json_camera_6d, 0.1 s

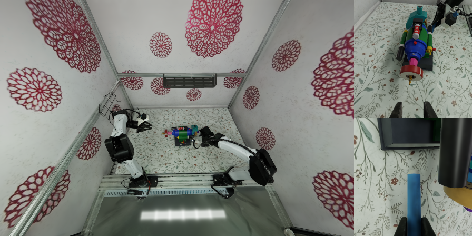R 201 185 873, -16 20 97, -2 -98 20, 14. L -205 66 780, 85 18 48, 19 75 -63, 23. Camera 878, 0 -65 -76
{"right": {"position": [0.201, 0.185, 0.873], "rotation": [-0.988, -0.009, -0.156, -0.023, -0.979, 0.202], "gripper": 0.014}, "left": {"position": [-0.205, 0.066, 0.780], "rotation": [0.481, -0.631, -0.608, 0.194, 0.753, -0.628], "gripper": 0.023}}

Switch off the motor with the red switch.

{"right": {"position": [0.201, 0.187, 0.873], "rotation": [-0.988, -0.004, -0.157, -0.029, -0.978, 0.208], "gripper": 0.000}, "left": {"position": [-0.205, 0.066, 0.780], "rotation": [0.481, -0.631, -0.609, 0.194, 0.754, -0.628], "gripper": 0.022}}
